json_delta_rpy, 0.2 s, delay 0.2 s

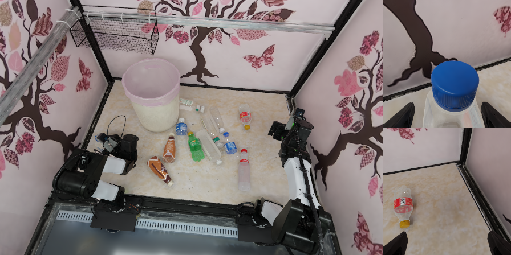R 349 -397 208, 84 -22 -49, -25 -97 0, 89. L 241 425 99, 40 90 -19, 91 -41 1, 77. Camera -156 -14 935, 54 3 -84, 9 -100 2

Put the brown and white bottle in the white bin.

{"left": {"position": {"x": 2.4, "y": -6.0, "z": 6.4}, "rotation": {"roll": -1.1, "pitch": 0.2, "yaw": -1.1}}}
